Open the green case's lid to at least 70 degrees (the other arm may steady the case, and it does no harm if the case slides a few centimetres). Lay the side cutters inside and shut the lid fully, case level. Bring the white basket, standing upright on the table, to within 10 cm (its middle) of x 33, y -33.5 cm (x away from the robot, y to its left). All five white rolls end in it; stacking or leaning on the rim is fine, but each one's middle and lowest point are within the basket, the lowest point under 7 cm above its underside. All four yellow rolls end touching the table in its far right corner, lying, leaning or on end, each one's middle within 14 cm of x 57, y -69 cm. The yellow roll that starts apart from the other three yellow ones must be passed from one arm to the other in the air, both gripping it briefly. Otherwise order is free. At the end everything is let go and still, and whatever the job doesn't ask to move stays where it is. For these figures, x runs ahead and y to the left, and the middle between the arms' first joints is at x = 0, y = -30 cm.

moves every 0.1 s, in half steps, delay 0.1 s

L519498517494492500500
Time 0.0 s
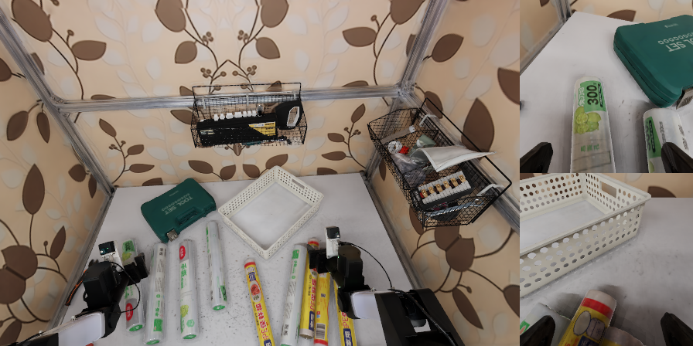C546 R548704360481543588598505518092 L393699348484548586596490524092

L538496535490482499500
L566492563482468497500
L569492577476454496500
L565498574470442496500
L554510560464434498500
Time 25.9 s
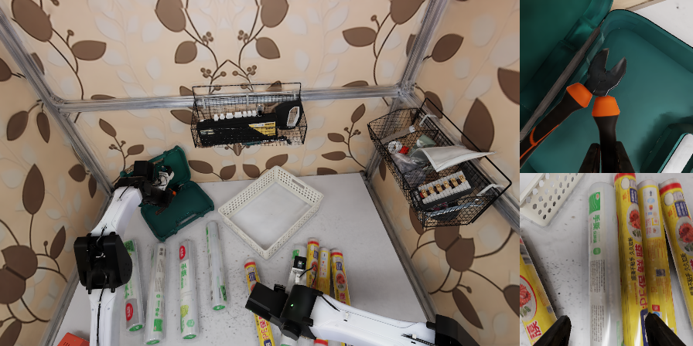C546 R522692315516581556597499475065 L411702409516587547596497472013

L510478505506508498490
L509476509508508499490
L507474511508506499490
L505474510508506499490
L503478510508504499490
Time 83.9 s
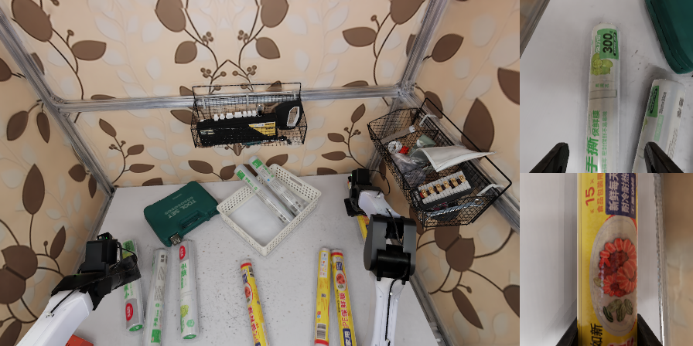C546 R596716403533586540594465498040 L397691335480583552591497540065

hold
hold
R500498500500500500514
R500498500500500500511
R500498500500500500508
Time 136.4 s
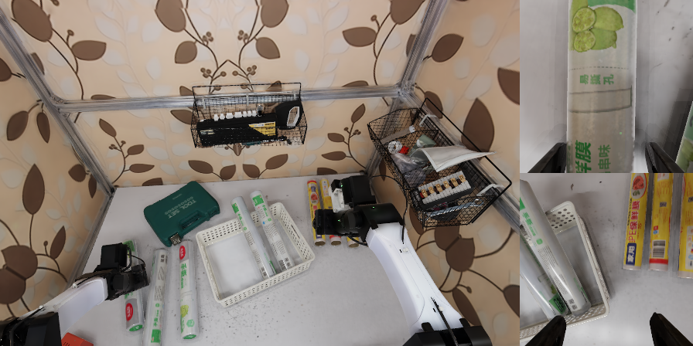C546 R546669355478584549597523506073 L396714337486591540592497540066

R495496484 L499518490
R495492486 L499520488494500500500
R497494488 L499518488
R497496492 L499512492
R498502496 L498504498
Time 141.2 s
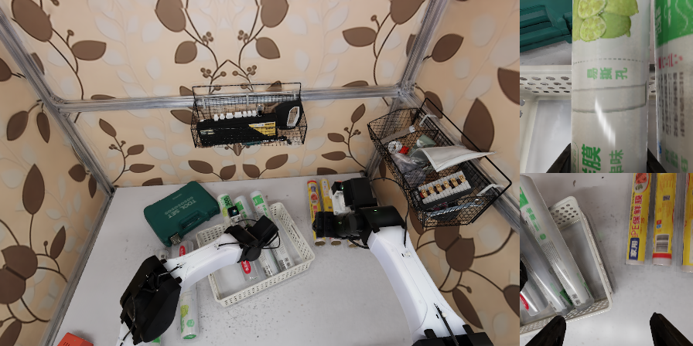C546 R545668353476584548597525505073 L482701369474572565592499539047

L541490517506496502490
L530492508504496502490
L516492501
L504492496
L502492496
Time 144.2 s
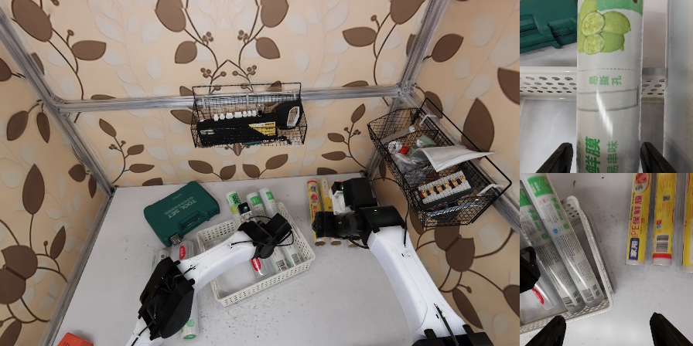C546 R545668353476584548597525505074 L489697367472570566592500539058

L463434399492506495500
L408466406488506497500
L373506419484508499500
L376522438484510495500
L387528446485514491508
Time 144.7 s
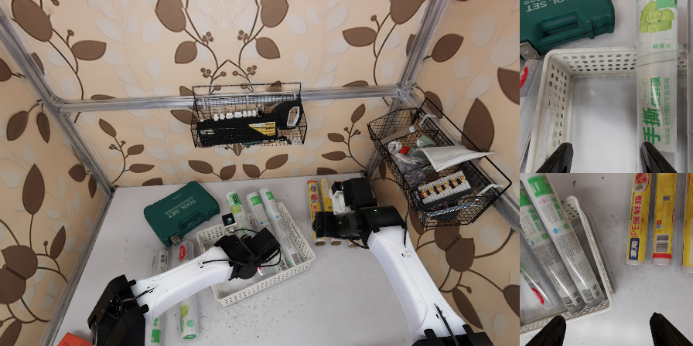C546 R545668353476584548597525505074 L475686348475573564594501535058

L395526447485518489508
L401524447485520489505
L403522447485520489500
L419524455487520491500
L431524459486520495500
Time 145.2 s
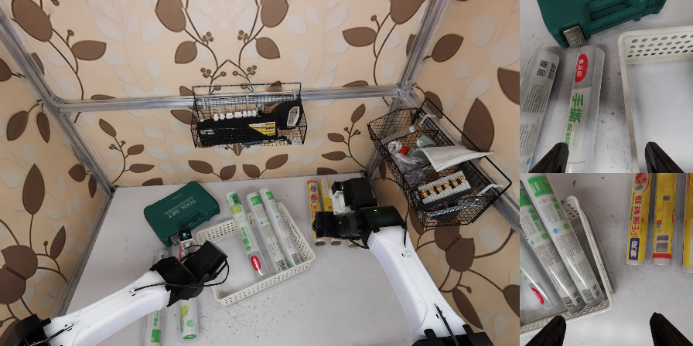C546 R545668353476584548597525505074 L447688335483579559596499529066

L456524469488518495500
L472524476488516497500
L491522487490512497500
L500522494492508499500
L504520496492506499500
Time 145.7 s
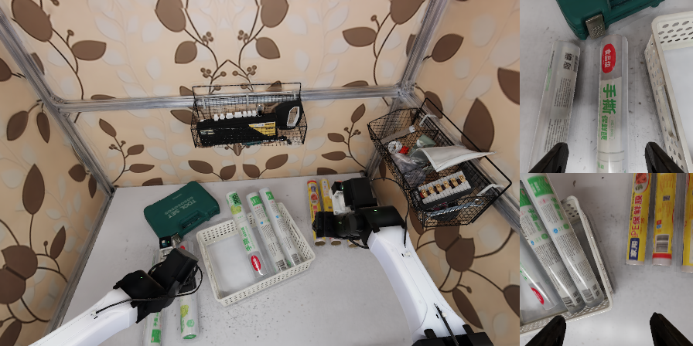C546 R545668353476584548597525505074 L439689331488581558597498523066

L504520496494504498500
L502520498494502498500
L502520498494502498500
L502516498
L502512498
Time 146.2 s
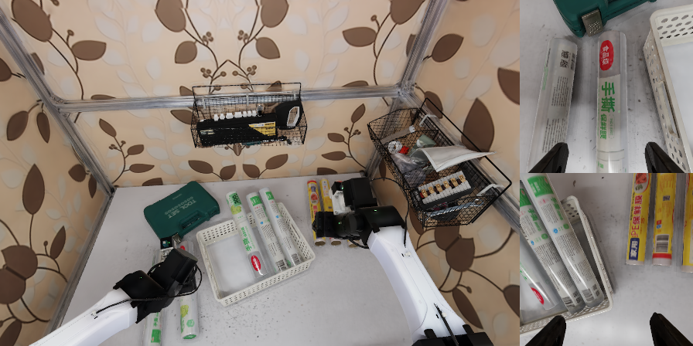C546 R545668353476584548597525505074 L440690330490582556598498521066

L502510500
L500508500
L500506500
hold
hold
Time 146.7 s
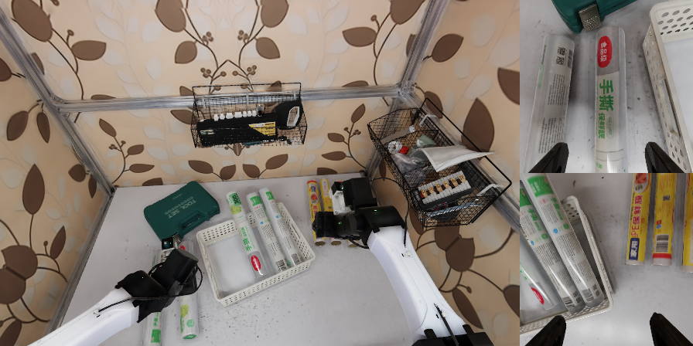C546 R545668353476584548597525505074 L440691330490583555598498521066

hold
L498522506491500491500
L497544512483500481500
L499578514478502472500
L513598515476506468500
L525592512486510473500
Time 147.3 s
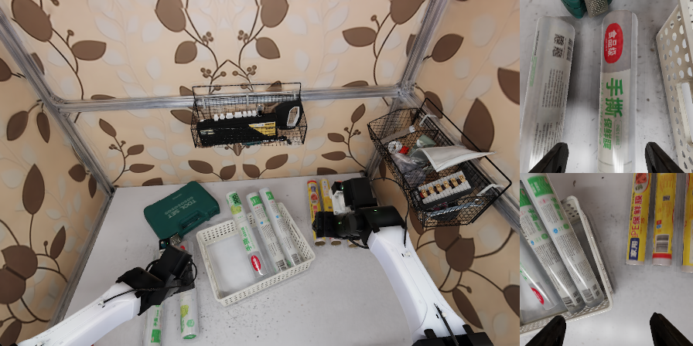C546 R545668353476584548597525505074 L437700331494588547597493525066

L535576514495510480500
L535550516505508486500
L525540514505504492500
L521518515507504492500
L517502513506502494500
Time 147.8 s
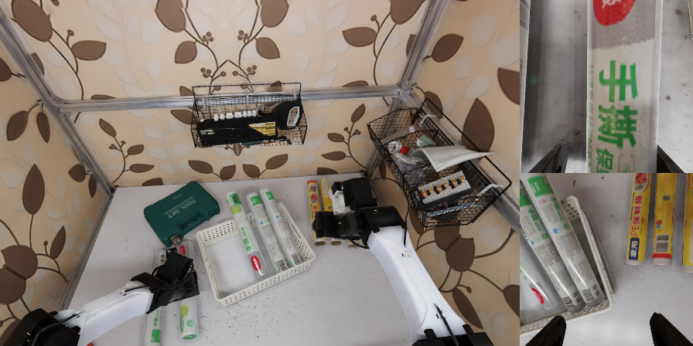C546 R545668353476584548597525505074 L439715332503591540596487523066

L515494509506502494500
L512494505
L510496503
L508496501
L506498500
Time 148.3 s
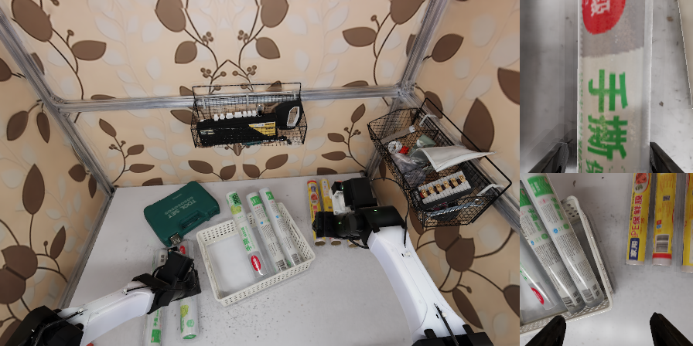C546 R545668353476584548597525505074 L440715333504590543596485523066

L506498500
L504498498
L504498498
hold
hold
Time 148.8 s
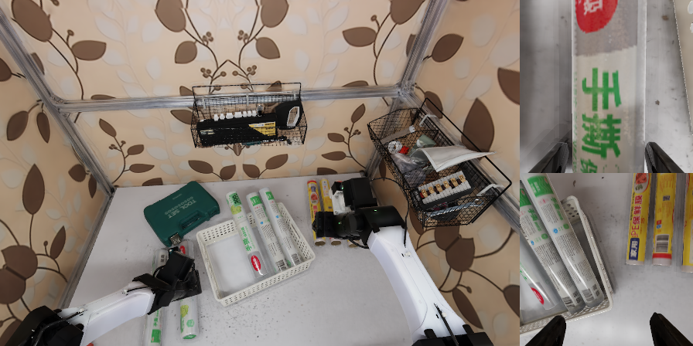C546 R545668353476584548597525505074 L441715333505590543596484522066

hold
hold
L498498500500500500469
L500498500500500500469
L500498500500500500484
L500498500500500500489
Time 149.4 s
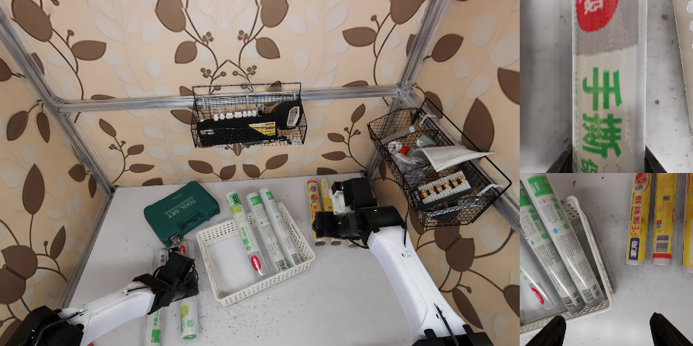C546 R545668353476584548597525505074 L441715333505590543596484522047

L500498500500500500489
L500498500500500500489
L494466500
L490432499
L490380505504500500490
L495340520508498501490
L515328545514494505490
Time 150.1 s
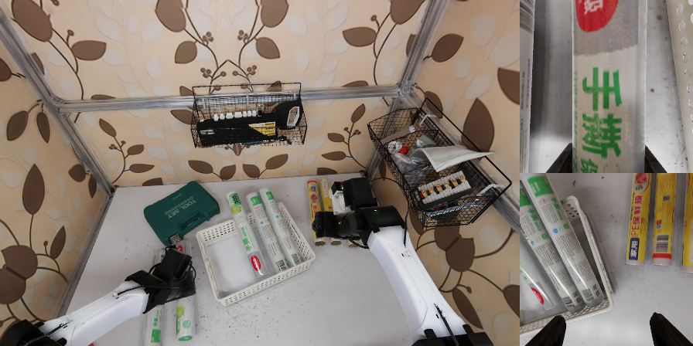C546 R545668353476584548597525505074 L441703332506590542596484521047

L530342554513490511490
L544368563511486519490
L555388570511482523490
L561416584516474527490
L564430594522468530490
